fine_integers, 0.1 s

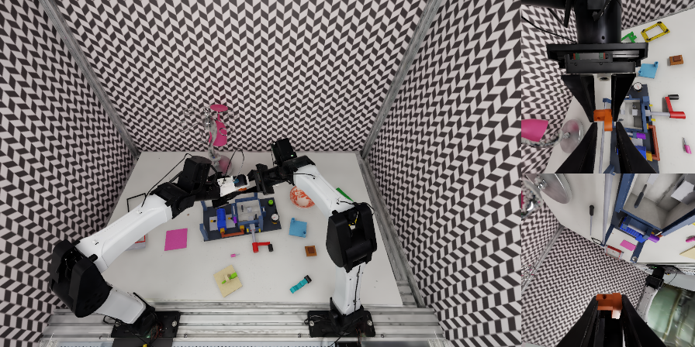R 378 -1 216, 1 86 -51, -87 -24 -43, 30. L 356 21 232, 47 -66 -58, -87 -23 -44, 24. Camera -107 -60 880, 63 0 -77, 0 -100 -1
37796,-144,21576,-18647,10937,6085,3000,35635,2109,23227,19216,-18281,13349,2399

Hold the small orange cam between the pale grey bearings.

37820,-134,21594,-18640,10917,6080,1976,35829,1808,22820,19207,-18313,13207,2438
